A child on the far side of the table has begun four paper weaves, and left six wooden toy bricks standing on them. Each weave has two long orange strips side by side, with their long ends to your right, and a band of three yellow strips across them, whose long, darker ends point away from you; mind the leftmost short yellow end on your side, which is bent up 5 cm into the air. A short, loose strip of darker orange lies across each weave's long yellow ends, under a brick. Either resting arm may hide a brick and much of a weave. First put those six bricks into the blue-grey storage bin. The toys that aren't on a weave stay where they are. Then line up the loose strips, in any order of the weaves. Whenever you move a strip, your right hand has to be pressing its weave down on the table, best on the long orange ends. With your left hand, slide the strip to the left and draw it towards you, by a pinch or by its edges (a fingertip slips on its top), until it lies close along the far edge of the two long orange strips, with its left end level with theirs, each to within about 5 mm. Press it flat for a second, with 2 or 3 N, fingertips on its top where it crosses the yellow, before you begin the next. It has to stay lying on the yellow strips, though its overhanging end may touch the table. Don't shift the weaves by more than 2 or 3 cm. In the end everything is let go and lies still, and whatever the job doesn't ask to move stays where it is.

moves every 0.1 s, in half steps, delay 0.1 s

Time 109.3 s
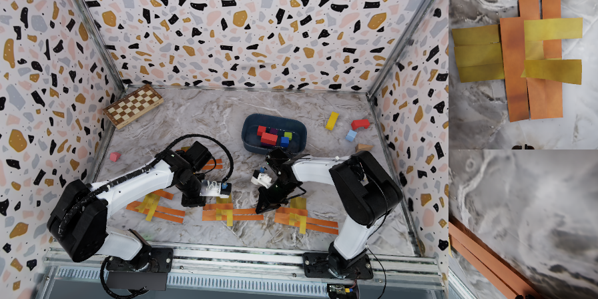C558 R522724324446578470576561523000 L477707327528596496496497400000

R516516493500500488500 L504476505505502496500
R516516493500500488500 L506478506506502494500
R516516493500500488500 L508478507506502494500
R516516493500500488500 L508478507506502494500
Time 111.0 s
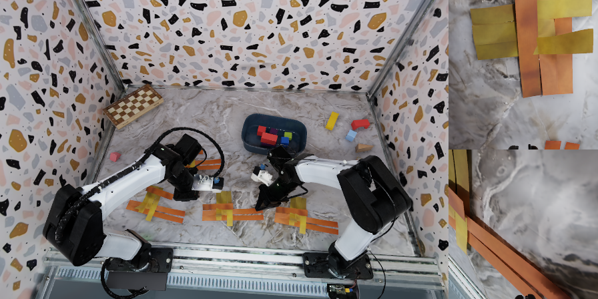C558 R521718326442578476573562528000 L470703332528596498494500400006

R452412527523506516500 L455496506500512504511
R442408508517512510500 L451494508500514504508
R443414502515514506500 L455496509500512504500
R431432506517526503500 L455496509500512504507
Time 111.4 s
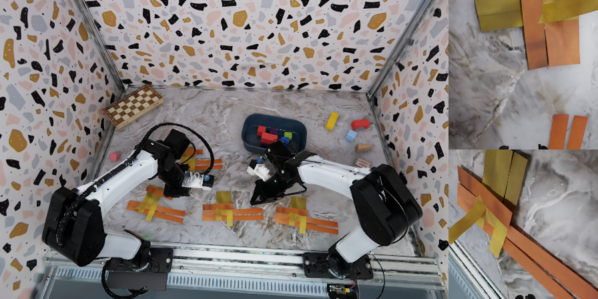C558 R514709326440578483571563532000 L463702334526596498491500400017

R422454507518536501500 L455498506499512506507
R419466503517538498500 L452500507498510508500
R415470506519542499500 L449500507498512508507
R414472512521548501500 L447502508497512510507
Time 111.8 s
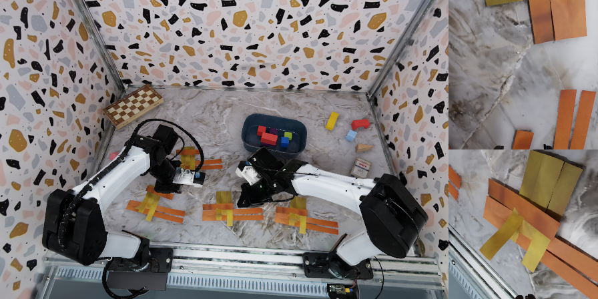C558 R503707323442581494577557528000 L456700337525597499487502401026

R419470515521546503500 L448506506497512510500
R413470518521548503500 L448508506494512510507
R405468523523552504500 L446508505494512510507
R405464523522548506500 L449506505494512510500
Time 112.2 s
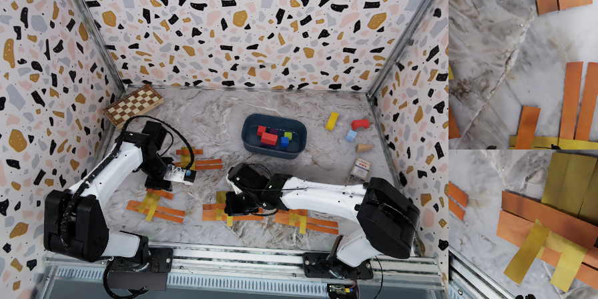C558 R492708319447585509584550520000 L449700339523597499484503401035

R404460520524548507500 L449506505494512510506
R407462520524550507500 L447508504494512510506
R414464517522548506500 L449508505492512509500
R415466510521548503500 L447508504491512511500
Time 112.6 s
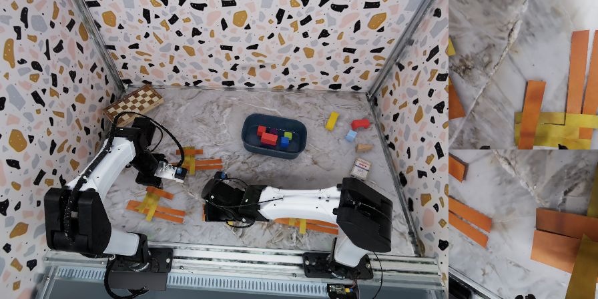C558 R478707317452584525588547511000 L442699342520598499480503402041

R421468512520548502500 L448508502492512509500
R428470511520546502500 L451508501492510509500
R456474511517536503500 L464508495490508508500
R470476512515534502500 L471508494491508507500
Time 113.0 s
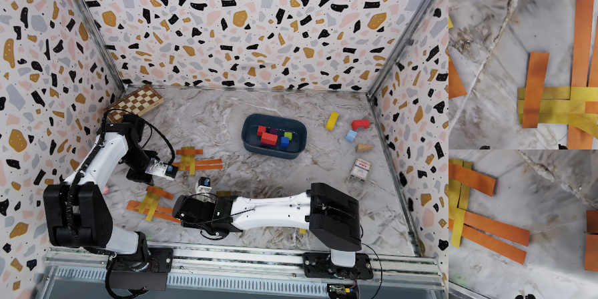C558 R465707315458582539589545500000 L435698345517598499476503403041

R473474514513530501500 L472510493491508507500
R464472509512526503500 L472510493491506507500
R469474505512522503500 L474510494490504506500
R476476505511520502500 L479510492490504506500
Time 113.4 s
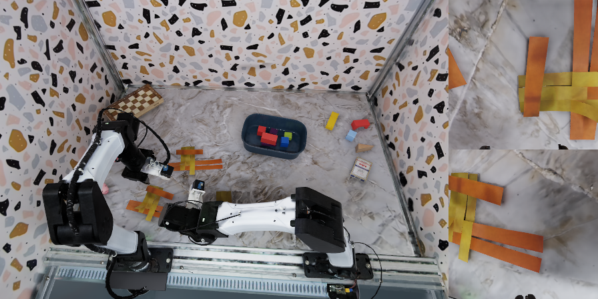C558 R461706316464581546590544493000 L432698345516599499473504404041

R480476507510518503500 L479510492490502506500
R482476508510518503500 L482510492490502506500
R483476506510516503500 L482510492491502504500
R479476504510516503500 L482510492491502504500
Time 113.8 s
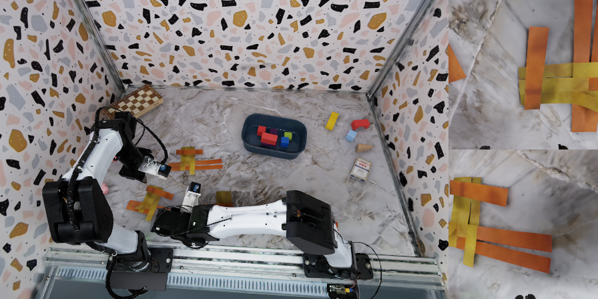C558 R458706315468581549590543489000 L430698346515599499472503404041

R484478504510512503500 L484510488489502503500
R490478506507510504500 L488512488489500503500
R495478509507508504500 L491512488489500503500
R493476508507508504500 L492512486489500503500
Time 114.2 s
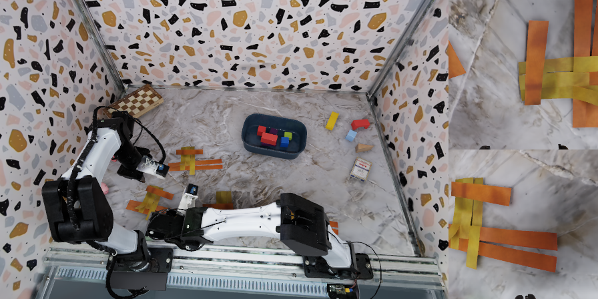C558 R457707315470581551590542487000 L429698346514599499471503404041

R490474508506508506500 L492512486489500503500
R490474508506506506500 L494512487489498503500
R494480506506504506500 L494510490492498502500
R498488503 L495506492495500501500
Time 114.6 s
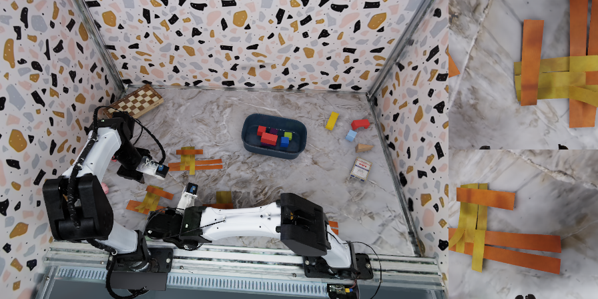C558 R456704316470579553589544486000 L428699346514599496471500404041

R497492501 L497502494
R497494501 L500502496
R498494499
R498494499
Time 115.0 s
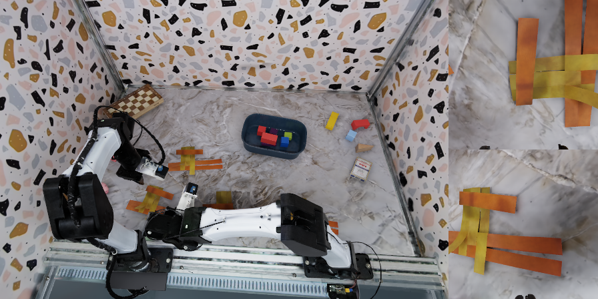C558 R456704316470578554589544486000 L428699345513599495471499404041

R498494499
R498496499
R498496499
R498496499
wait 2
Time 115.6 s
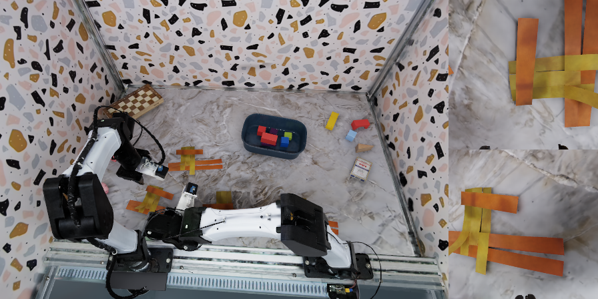C558 R456704316469578554588545486000 L428699345513599495471499404041

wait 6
R494520506 L504526498
R486542512 L509552496
R481564517 L513570498
R481590521 L514572511506496501500
R491590516499498490500 L510546522511496502500
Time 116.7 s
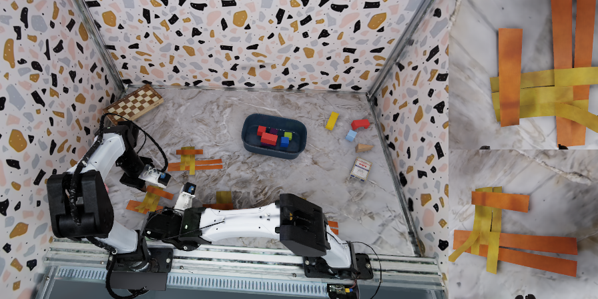C558 R452705316465576555586549486000 L429709340513599489470494405041

R501594514497498489500 L507542527513494501500
R505582515498498492500 L505540526513494501500
R505580515498498492500 L505544519509494501500
R506572513498498492500 L505530519507496500500
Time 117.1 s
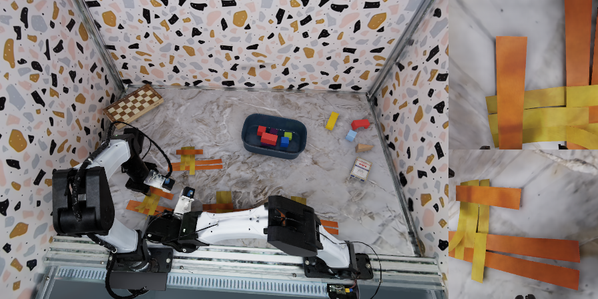C558 R452714317466576555586548486000 L431717341513599491471495405041

R511570509498498492500 L501524522509496501500
R514564508498498492500 L502520520509496501500
R515562506496498491500 L501522514507496500500
R513560505496498491500 L501522514506496501500
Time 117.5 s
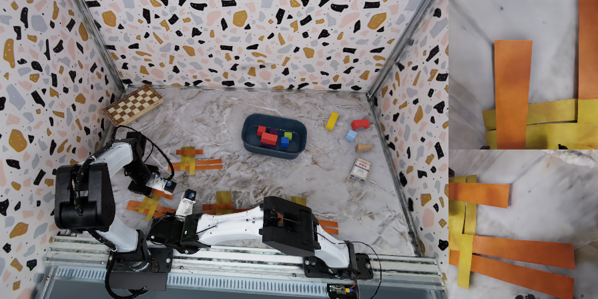C558 R452717317466576555586549486000 L431720341513599492471496404041

R513560505496498491500 L501520514506496501500
R516564505497498489500 L501518514506496501500
R519566504497498489500 L501518514506496501500
R516562505497498489500 L501514514506496501500
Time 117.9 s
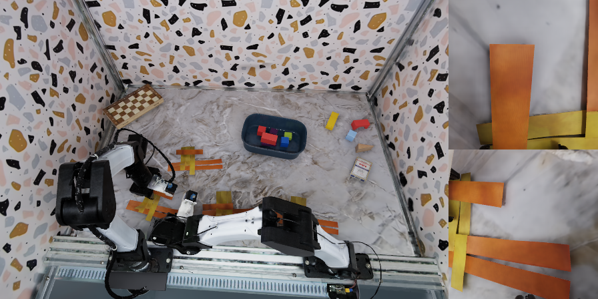C558 R453719317465576555586549486000 L431723341513599492471496404041

R514556504497498489500 L499508513506496501500
R511550504497498489500 L500506512504496500500
R511546504497498489500 L500506512504496500500
R513546505497498489500 L500506512504496500500
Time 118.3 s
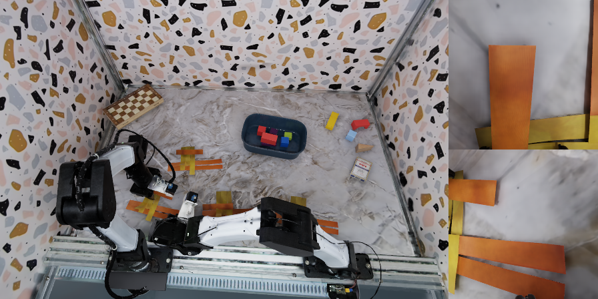C558 R453721317465576555586549486000 L431724341513599492471497404041

R513546505497498489500 L499506513504496500500
R513542505497498489500 L500506512504496500500
R510526503497498494500 L500506512
R510524503497500494500 L499506509
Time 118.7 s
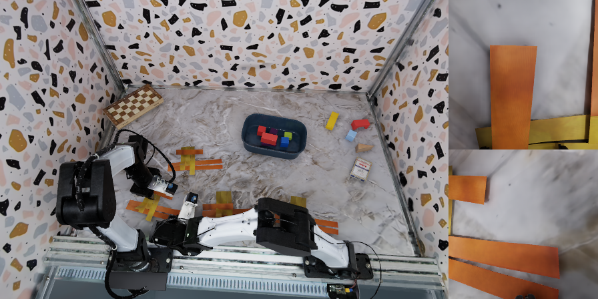C558 R453723317467577555587547487000 L431724341513599492472496404041

R510524503497500494500 L499506509
R510524503 L499506509
R510522503 L499506509
R510522503 L499506509
R510522503 L499506509
R510522503 L499506509
R510522503 L499506509
R510522503 L499506509
R510522503 L499506509
R510522503 L500502512504500500494
R510522503 L500500512504500500494
R510522503 L501500510504500500473
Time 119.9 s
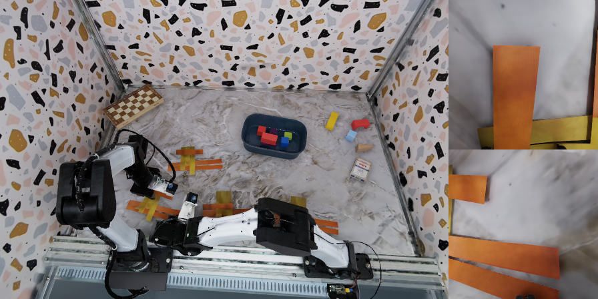C558 R453723317467577555587547488000 L431724342514599493472497404035

R510522503 L499500509503500502477
R510522503 L497496501501500503487
R510522503 L498494496
R510522503 L497494498
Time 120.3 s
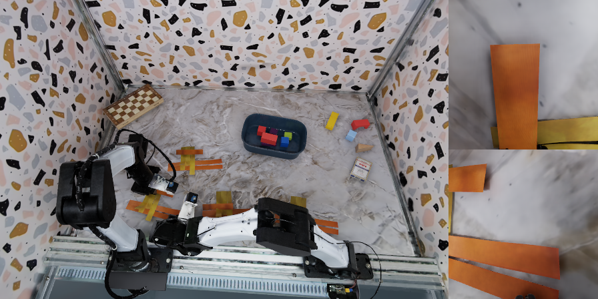C558 R453723317466577555587547488000 L431724344514599496472500404016

R510522503 L495494497
R510522503 L495492497499500502506
R510522503 L495490497
R510522503 L497490498
R510522503 L498490496
R510522503 L498490496
R510522503 L498490496
R510522503 L497490498
R510522503 L497490498
R510522503 L497490498
R510522503 L498492499
R510522503 L501492503
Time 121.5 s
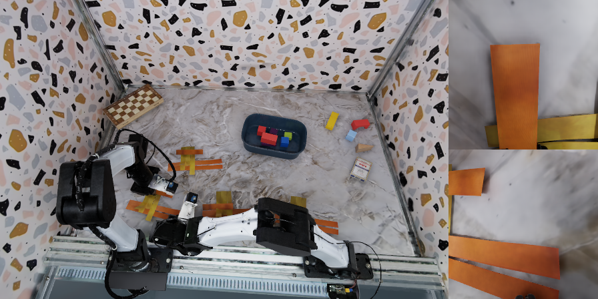C558 R453723317466577555587547488000 L431723342513599494472498404016

R510522503 L501494505
R510522503 L501496505
R510522503 L501498505
R510522503
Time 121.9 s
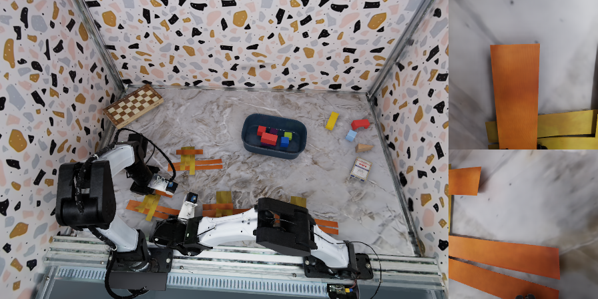C558 R453723317466577555587547488000 L431722343513599495472499404016

R510522503
R510522503
R510522503
R510522503 L489500503500498500500
R510522503 L476498505
R510522503 L467498504
R510522503 L461500500499498502500
R510522503 L462504489
R510522503 L463506480496500502500
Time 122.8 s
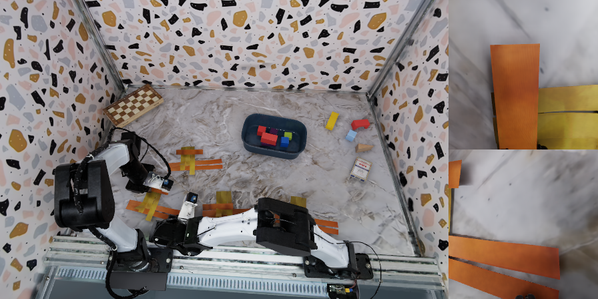C558 R453723317466577555587547488000 L426721345513599497475501403016

R510522503 L469506475
R510522503 L475506467495502504500
R510522503 L482508464495502504500
R510522503 L489508468495502504500
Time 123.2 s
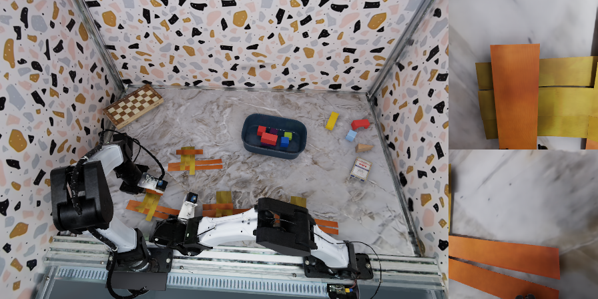C558 R453723317466577555587547488000 L422721343512599498476501403016

R510522503 L490510469494500503500
R510522503 L490510469494500503500
R510522503 L488510465495500501500
R510522503 L488510465
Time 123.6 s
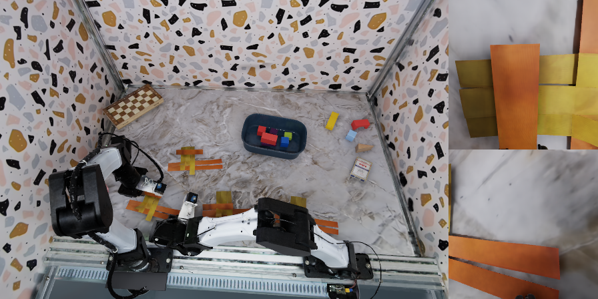C558 R453723317466577555587547488000 L421721340511599498476501403016

R510522503 L491508472
R510522503 L494508478
R510522503 L495510481495500501500
R510522503 L497510482495500501500
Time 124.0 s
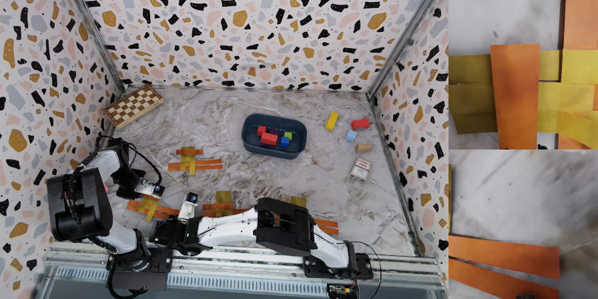C558 R453723317466577555587547488000 L420721339511599499476501403016

R510522503 L497510482495500501500
R510522503 L497510482495500501500
R510522503 L496506486
R510522503 L498504492
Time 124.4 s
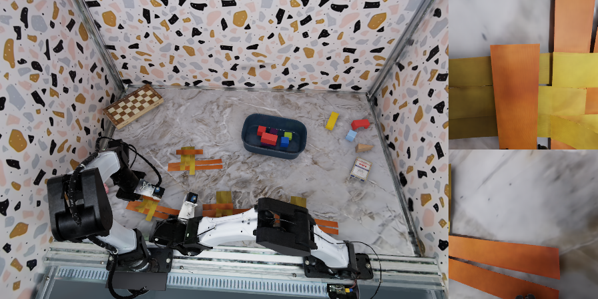C558 R453723317466577555587547488000 L420722337511599497476500403016

R510522503 L498502496
R510522503
R510522503
R510522503
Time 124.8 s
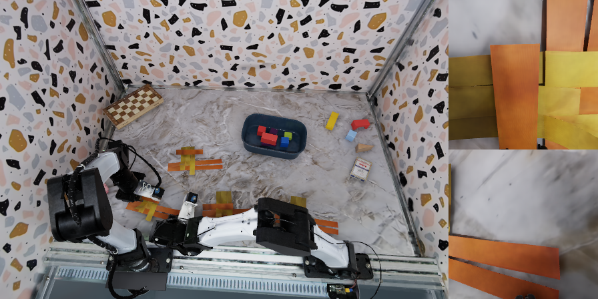C558 R453723317466577555587547488000 L420722337511599496476499403016

R510522503
R511522502
R510522503 L502500497
R510522503 L500500496
R510522503 L500502493500498500500
R510522503 L499502495
R510522503 L500500496
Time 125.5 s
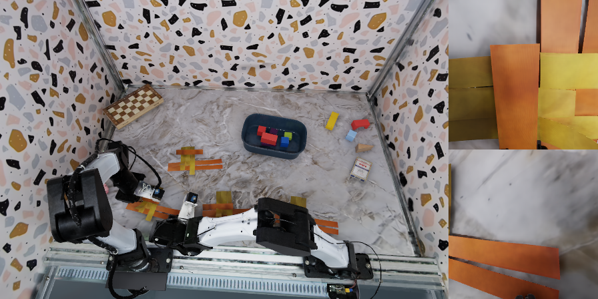C558 R453723317466577555587547488000 L420723336511599496476498403016

R510522503 L500500500
R510522503
R511522502
R511522502
R510522503
R510522503
R510522503
R510522503
R510522503
R510522503
R510522503
R510522503
R510522503 L499500502500498500515
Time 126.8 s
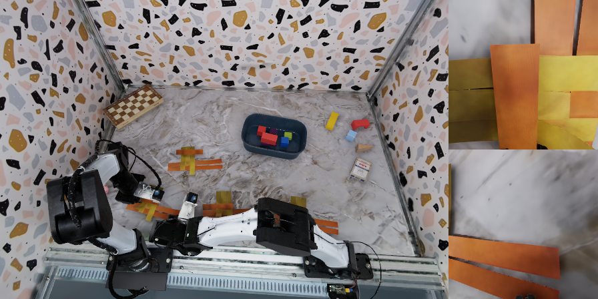C558 R453723317466577555587547488000 L420723336511599496477499403016

R510522503 L499500502500498500515
R510522503 L499500502500498500510
R511522502
R510522503
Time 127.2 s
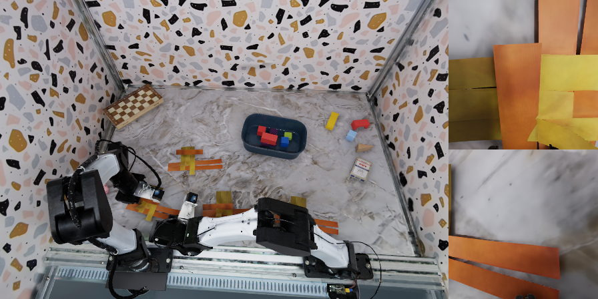C558 R453723317466577555587547488000 L420723336511599497477499403030

R510522503
R510522503 L500480500
R511522502 L500462500
R510522503 L517458498498496492485
R511522502 L533464499496492484485
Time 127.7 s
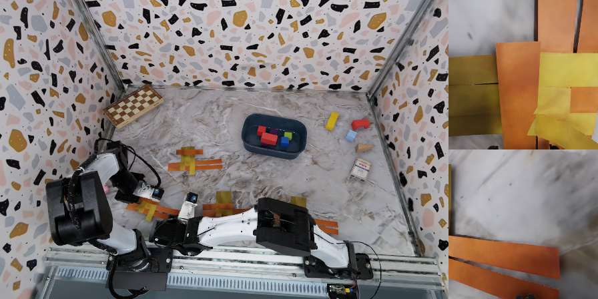C558 R453723317466577555587547488000 L419719337510599498478500402024

R511522502 L550478494493488477476
R511522502 L560482493491486472484
R510522503 L549498499495488476500
R510522503 L534510501497492482500
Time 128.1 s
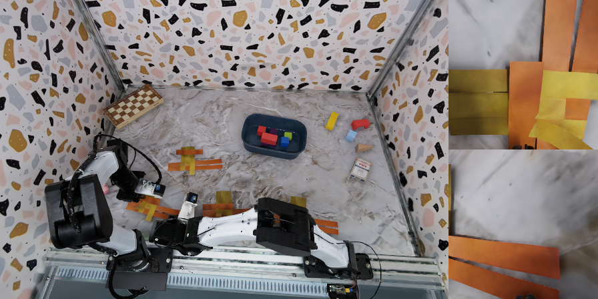C558 R453723317466577555587547488000 L424718335519598496485499401000

R511522502 L522514502498496487500
R511522502 L515522497499500490500
R510522503 L512522495500502493500
R510522503 L509522496500502493500
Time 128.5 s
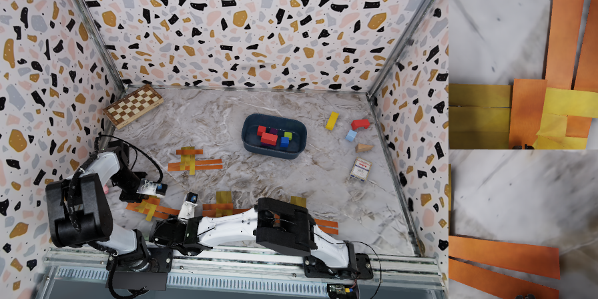C558 R453723317466577555587547488000 L426719335522598495487498401000

R511522502 L506522497500502493500
R511522502 L507518500501502494500
R510522503 L508516498501502494500
R510522503 L508512498501504494500
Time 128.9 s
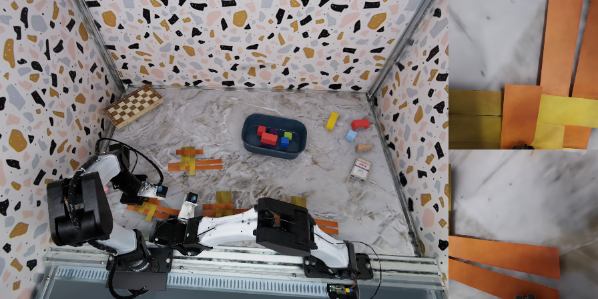C558 R453723317466577555587547488000 L425722334522597495487498401000

R511522502 L509512496501504494500
R511522502 L509512496501504494500
R511522502 L509510496501504494500
R510522503 L509506501501504494500
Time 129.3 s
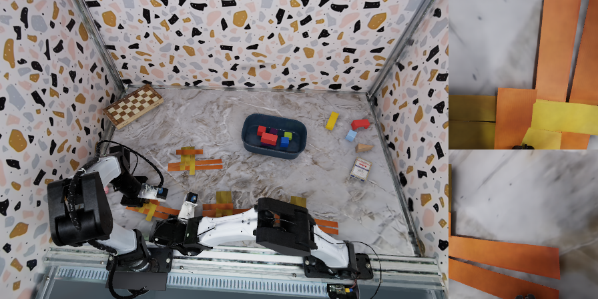C558 R453723317466577555587547488000 L426723333522597495488498401000

R511522502 L509504501501504494500
R511522502 L509504501500504496500
R511522502 L509504501500504496500
R510522503 L509504501500504496500
R511522502 L509504501500504496500
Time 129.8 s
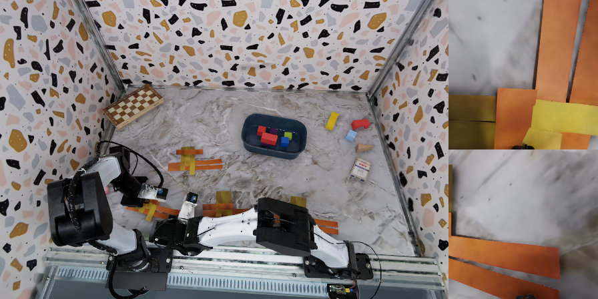C558 R453723317466577555587547488000 L426723333522597495487498401000

R511522502 L507504500
R511522502 L507504500
R511522502 L507504500
R511522502 L507502500
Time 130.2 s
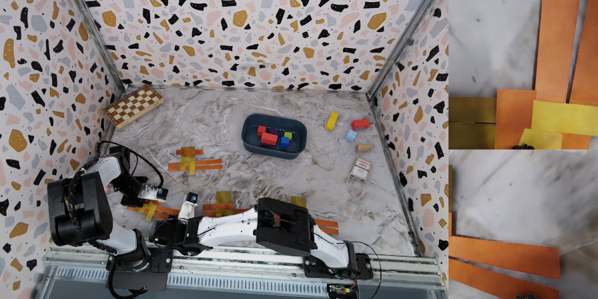C558 R453723317466577555587547488000 L426723333523597496486499401000

R511522502 L505502499
R511522502 L504502498
R511522502 L504502498
R511522502 L504502498
R511522502 L504502498
R511522502 L504502498
R511522502
R511522502
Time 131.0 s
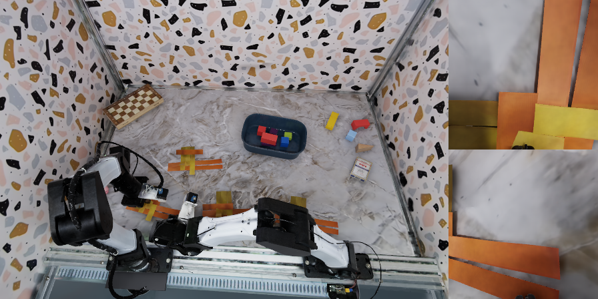C558 R453723317466577555587547488000 L426723333524597496486499401000

R511522502 L500472516516500500500
R511522502 L500442532531500502500
R511522502 L492414530522490502500
R511522502 L482394519505482503500
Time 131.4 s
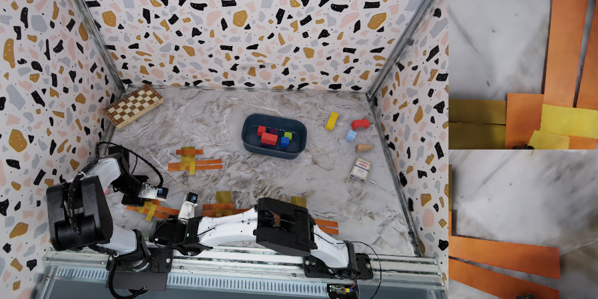C558 R453723317466577555587547488000 L427718336525597505486509401000

R511522502 L461394503485474503500
R511522502 L447400483472468500500
R510522503 L458434468472474500500
R511522502 L479464465476484502500
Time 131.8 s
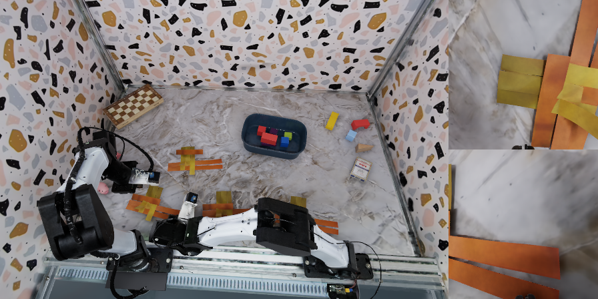C558 R453723317466577555587547488000 L421704340526596505498505400000

R511522502 L493482465482492503500
R511522502 L493484477488494505500
R510522503 L489486487491494507500
R511522502 L487486490495494509500
